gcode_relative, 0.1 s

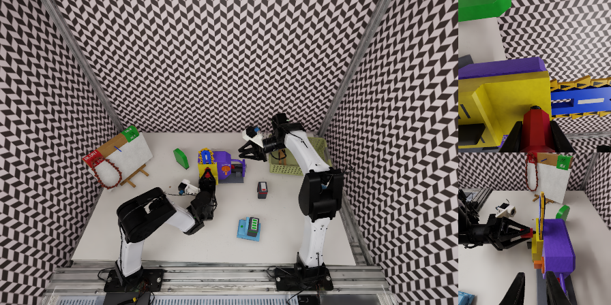R 403 -93 241, -1 91 -41, 100 1 0, 24. L 376 51 137, 100 2 -1, 1 -10 99, 26. Camera -111 -40 878, 63 0 -78, -1 -100 0

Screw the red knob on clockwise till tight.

T1 G91 G1 X0.0 Y0.0 Z0.0 A0.0 B0.0 C0.0 S23.9
T2 G91 G1 X0.0 Y0.2 Z-0.4 A7.8 B0.1 C0.0 S14.6
